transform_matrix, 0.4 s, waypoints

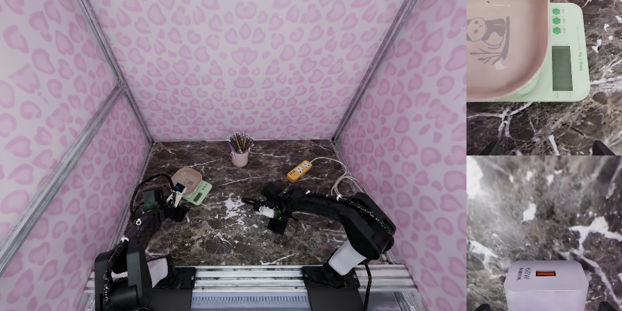R 201 -135 32, 0 0 -100, 90 -44 0, 76. L 276 289 69, 59 -33 -74, -49 -87 0, 66. Camera -119 50 885, 64 1 -77, -1 -100 -1
right matrix: 0.439 0.899 0.003 0.201 0.899 -0.439 0.003 -0.135 0.004 0.002 -1.000 0.032; gripper: 0.076
left matrix: 0.644 -0.493 0.586 0.276 -0.364 -0.870 -0.331 0.289 0.673 0.000 -0.740 0.069; gripper: 0.066

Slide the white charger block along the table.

right matrix: 0.439 0.899 -0.002 0.202 0.899 -0.439 -0.003 -0.135 -0.004 -0.001 -1.000 0.023
